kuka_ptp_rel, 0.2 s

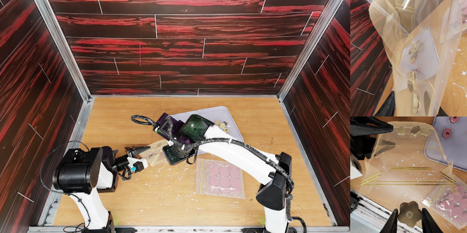R joints 58 112 116 -78 5 28, 230 53 215, 19 18 -96, 50 -87 -7, 30. L joints 2 105 17 75 63 61, 310 166 107, 48 -87 -10, -60 -25 -76, 36. Camera -126 52 899, 63 0 -78, 0 -100 0

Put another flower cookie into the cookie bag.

R: PTP_REL {A1 0.22, A2 0.29, A3 0.27, A4 -0.28, A5 0.02, A6 -0.14}
R: GRIP(26.4)
L: GRIP(32.2)
